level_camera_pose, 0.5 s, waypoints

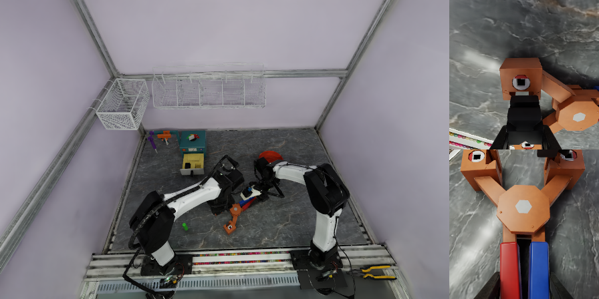R 112 845 354, -60 71 -37, -52 0 85, 40. L -15 794 297, 0 100 -2, 88 1 48, 29. Camera 873, 0 78 63, 100 0 0
R528711339440571463448500585040 L496699324500600498588501548029

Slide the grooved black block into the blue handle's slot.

R528712339442573464447501585000 L496700323498600497588503547018
